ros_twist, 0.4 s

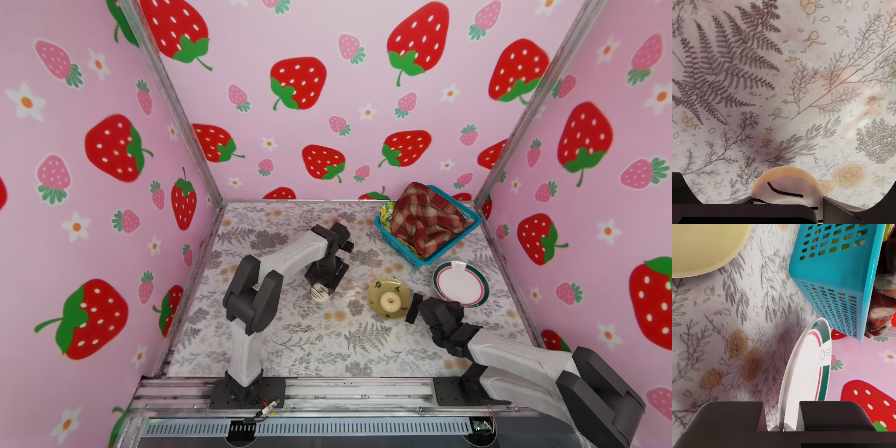R 228 -322 63, 79 -36 -50, 46 -19 87, 2. L 281 113 68, 6 -3 -100, -50 -86 0, 57. Camera -127 72 890, 64 -1 -77, -1 -100 0

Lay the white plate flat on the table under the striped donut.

right_twist: {linear: {x: -0.013, y: 0.009, z: 0.001}, angular: {x: 0.02, y: 0.02, z: 0.02}}
right_gripper: {position: 0.000}
left_twist: {linear: {x: 0.007, y: 0.018, z: 0.014}, angular: {x: -0.02, y: -0.07, z: 0.02}}
left_gripper: {position: 0.051}
